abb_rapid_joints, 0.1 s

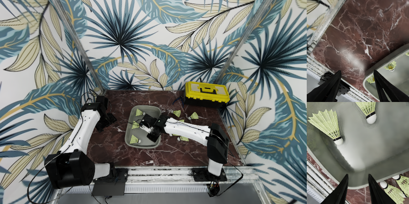R joints 59 111 88 -56 2 0, 216 48 93, 11 16 -98, 85 -53 1, 45. L joints 5 81 70 -72 -6 -39, 261 344 159, 12 11 -99, 70 -72 0, 73. Camera -43 58 798, 62 -2 -78, -1 -100 2
T_ROB_R: MoveAbsJ [59.0,111.3,88.0,-55.5,1.7,0.5], vmax, fine, tool0;
T_ROB_R: g_MoveTo 44.5;
T_ROB_L: MoveAbsJ [4.8,81.0,70.5,-71.8,-5.5,-39.0], vmax, fine, tool0;
T_ROB_L: g_MoveTo 73.4;

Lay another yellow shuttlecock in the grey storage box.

T_ROB_R: MoveAbsJ [55.1,103.9,80.2,-50.6,3.2,4.2], vmax, fine, tool0;
T_ROB_R: g_MoveTo 45.7;
T_ROB_L: g_MoveTo 73.9;
